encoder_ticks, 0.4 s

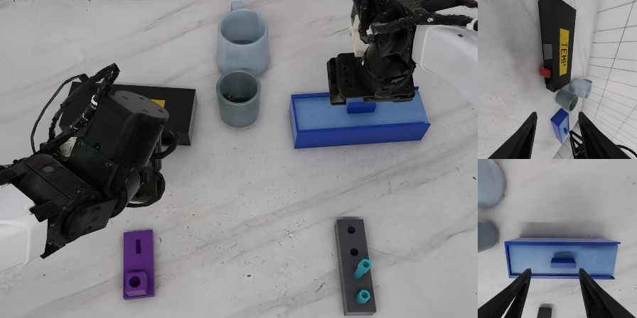R joints 16 118 99 -53 3 11, 453 -184 95, 30 3 -95, 8 -100 -1, 69. L joints -37 83 52 -18 -23 -114, 344 131 131, 71 -6 -70, 70 -5 71, 60. Camera 10 -4 703, 47 1 -88, 0 -100 -1
2230,3394,3177,1440,2080,2178,69,1627,2991,2636,1847,1789,753,60

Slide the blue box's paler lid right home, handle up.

2220,3361,3203,1395,2081,2168,68,1627,2991,2636,1847,1789,753,60
